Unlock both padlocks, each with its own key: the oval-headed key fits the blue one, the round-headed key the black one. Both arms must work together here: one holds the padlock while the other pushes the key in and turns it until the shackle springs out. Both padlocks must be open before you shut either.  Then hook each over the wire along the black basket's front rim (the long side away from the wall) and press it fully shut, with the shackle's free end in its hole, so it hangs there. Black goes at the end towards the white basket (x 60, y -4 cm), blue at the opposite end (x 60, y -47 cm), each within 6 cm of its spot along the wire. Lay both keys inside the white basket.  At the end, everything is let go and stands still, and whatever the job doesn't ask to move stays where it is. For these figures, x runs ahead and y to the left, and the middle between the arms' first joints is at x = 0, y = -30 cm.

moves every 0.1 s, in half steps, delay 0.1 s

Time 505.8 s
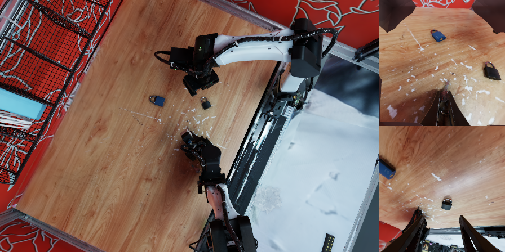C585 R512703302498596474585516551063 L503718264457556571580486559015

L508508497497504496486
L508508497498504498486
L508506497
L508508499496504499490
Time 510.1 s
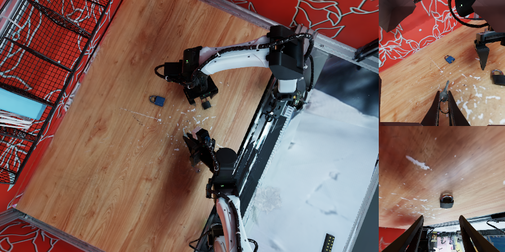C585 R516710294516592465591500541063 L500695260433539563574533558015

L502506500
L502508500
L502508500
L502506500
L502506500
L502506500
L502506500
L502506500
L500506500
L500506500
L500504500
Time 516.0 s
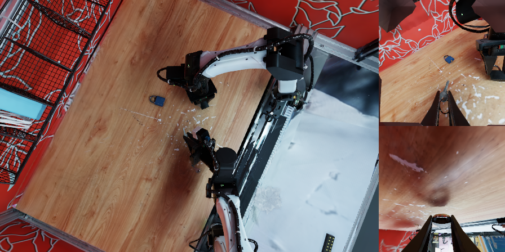C585 R514713292513593465592502539032 L500696260434540563575533558015

R406418475489512538490
R431436481490508530490
R422438478490508532490
R420442477488508532490
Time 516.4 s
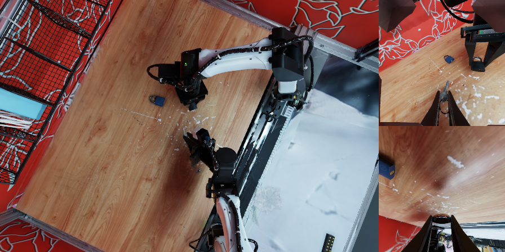C585 R504706289500593463593514534032 L500696260434540563575533558015

R429448480490506528490
R440452476489504524490
R452456472491504519490
R463458467492504515490
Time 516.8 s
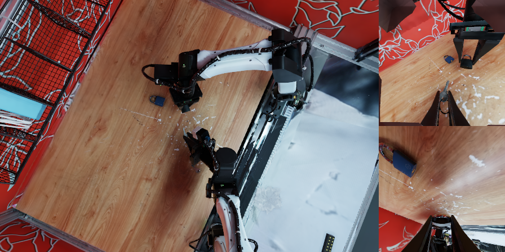C585 R498704287493592461593521531032 L500696260434540563575533558015

R469458464492502513490
R472458474492502513490
R473460478492502513490
R475460479492502513490
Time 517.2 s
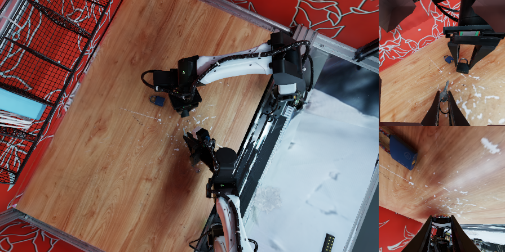C585 R497704282493591460593521530032 L500696260434540563575533558015

R476460475492500513490
R475460479494500513490
R475460481494500513490
R475460481494500513490
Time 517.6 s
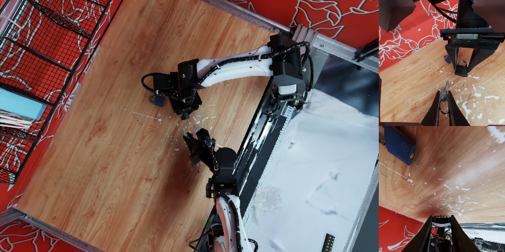C585 R497704280494591460593520530032 L500696260434540563575533558015

R477460479494498513490
R477460479494498513490
R474460485494498515490
R473460492494500515490
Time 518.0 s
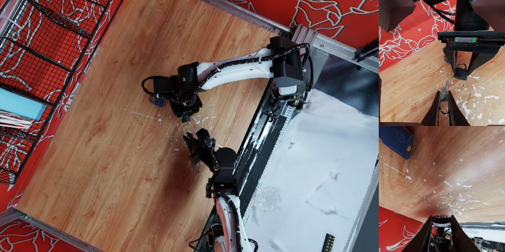C585 R498704277494591460593519531032 L500696260434540563575533558015

R473460494494500515490
R473460494494500515490
R473460496494500515490
R475464495494500513490
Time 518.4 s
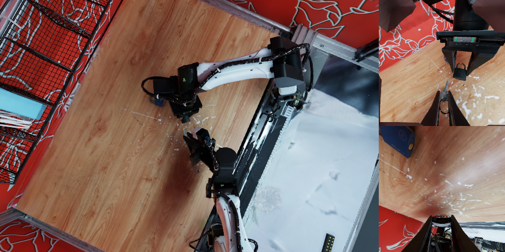C585 R497703277493591459593521531032 L500696260434540563575533558015

R483472496495500511490
R492482499497500506490
R496488503
R498490502
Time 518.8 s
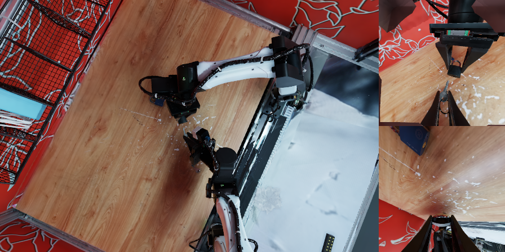C585 R495701276490590457592524531032 L500696260434540563575533558015

R498490500
R500490500
R498490500
R498492500
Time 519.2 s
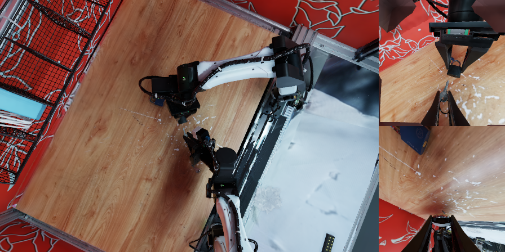C585 R495700276490590457592525531032 L500696260434540563575533558015

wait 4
R502502498 L504500499
R503502494 L508500501500502500490
R505502489 L508500501
R504502487500500498490 L508500501
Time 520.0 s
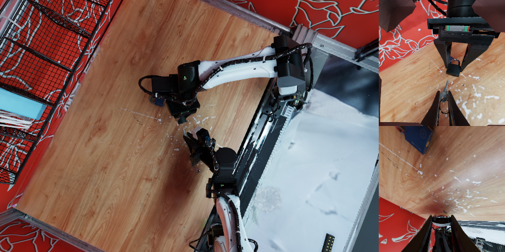C585 R495699276489590457592526530032 L500696261434540563575533557015

R505502489 L506500501
R505504491
R505504493
R503504495
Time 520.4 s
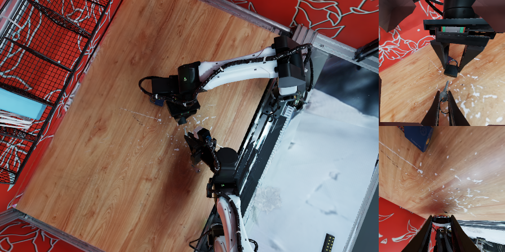C585 R495699275489589457592526530032 L501696261434540564575533557015

R503504495
R503504495
R504502497
R504504497
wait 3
